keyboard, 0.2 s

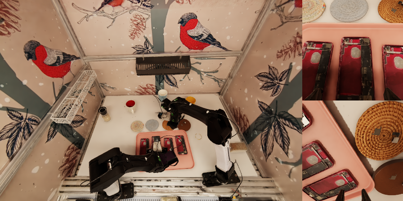R 125 771 442, 3 100 -3, 46 1 89, 21. L 0 806 301, -8 70 71, 100 3 8, 78. Camera 863, -3 74 67, 100 4 0

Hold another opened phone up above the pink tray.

R> s1 L> r1
